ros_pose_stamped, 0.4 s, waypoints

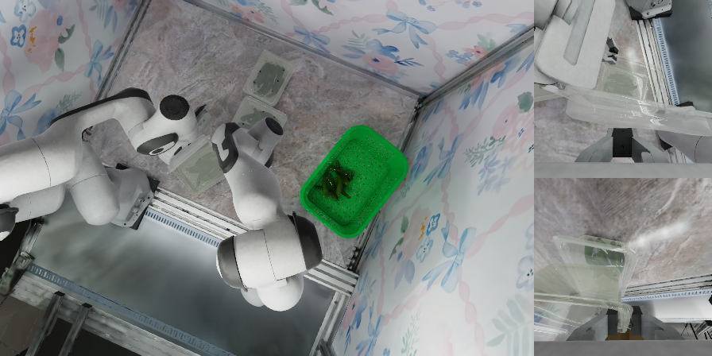R 205 -16 142, -60 37 -71, -43 -90 -11, 13. L 232 116 255, -17 3 -98, -95 24 18, 0. Camera 172 -194 1425, 5 3 -100, 41 -91 -1
right_pose: {position: {x: 0.2047, y: -0.0161, z: 0.1421}, orientation: {x: -0.905, y: 0.184, z: 0.359, w: 0.133}}
right_gripper: {position: 0.0125}
left_pose: {position: {x: 0.2322, y: 0.1164, z: 0.2549}, orientation: {x: 0.612, y: -0.786, z: -0.065, w: 0.060}}
left_gripper: {position: 0.0000}

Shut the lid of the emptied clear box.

right_pose: {position: {x: 0.2088, y: -0.0128, z: 0.1297}, orientation: {x: -0.907, y: 0.176, z: 0.364, w: 0.123}}
right_gripper: {position: 0.0000}
left_pose: {position: {x: 0.2325, y: 0.1167, z: 0.2549}, orientation: {x: 0.612, y: -0.786, z: -0.064, w: 0.060}}
